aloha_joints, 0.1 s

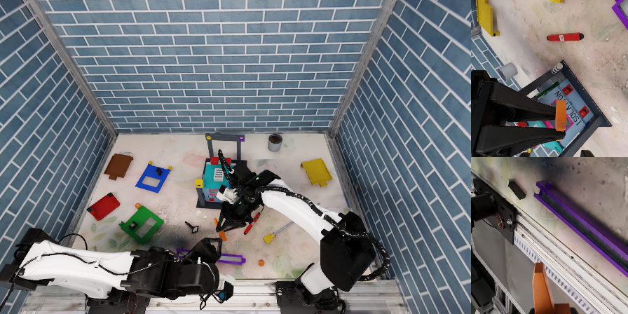R joints 39 86 68 -59 -43 24, 159 -32 167, -31 62 -72, 21 -69 -69, 19. L joints -94 77 63 -44 -43 61, 92 -17 205, 65 -43 -63, -31 61 -73, 34. Camera -120 -86 875, 63 1 -78, 0 -100 -2
[-1.643, 1.347, 1.095, -0.774, -0.743, 1.072, 0.36, 0.689, 1.506, 1.178, -1.033, -0.742, 0.415, 0.20]

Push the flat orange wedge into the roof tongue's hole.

[-1.572, 1.383, 1.034, -0.640, -0.699, 1.154, 0.36, 0.689, 1.506, 1.178, -1.033, -0.742, 0.415, 0.00]
